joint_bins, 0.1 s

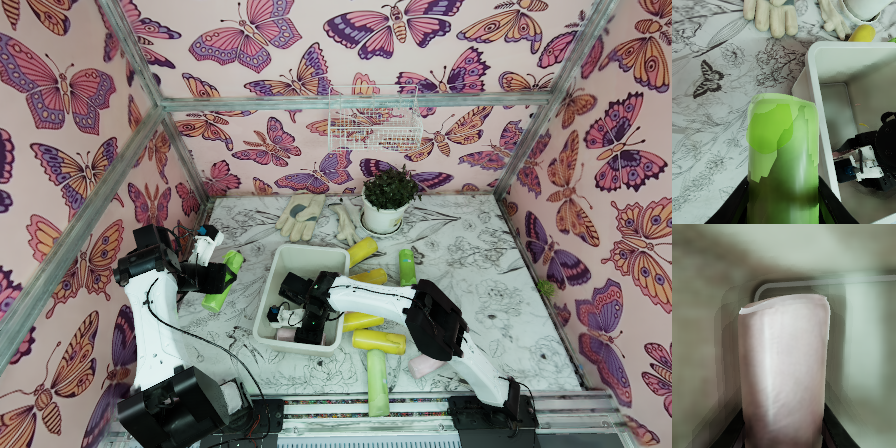R joints 64 135 110 -56 -17 -15, 173 158 28, -20 27 -94, 96 -13 -24, 40. L joints 27 73 74 -73 31 35, 263 341 221, 45 -36 -81, -29 -92 25, 42. Camera -118 72 883, 63 0 -77, -1 -100 -1

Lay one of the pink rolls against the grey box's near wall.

128 128 128 128 128 128 65 128 128 128 128 128 128 57
